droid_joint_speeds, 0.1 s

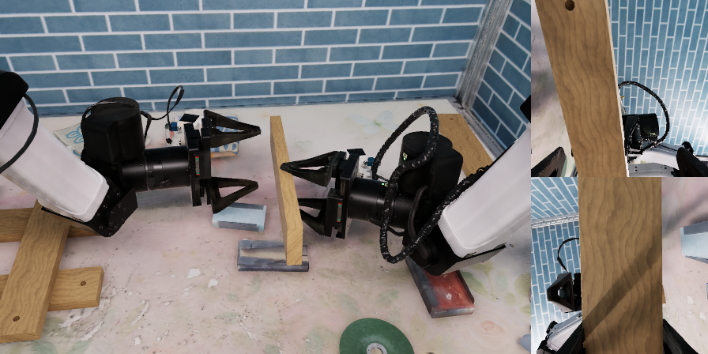R joints 18 105 32 64 -49 89, 340 -58 136, 37 92 -10, -15 -5 -99, 58. L joints -23 115 49 63 54 -89, 369 -1 160, 22 -98 -3, 4 -3 100, 93. Camera -124 1 561, 75 -4 -66, -3 -100 3

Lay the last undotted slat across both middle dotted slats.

[-0.01, -0.02, -0.01, -0.05, -0.01, 0.04, 0.81, 0.00, 0.00, -0.02, 0.03, 0.00, -0.01, 0.00]
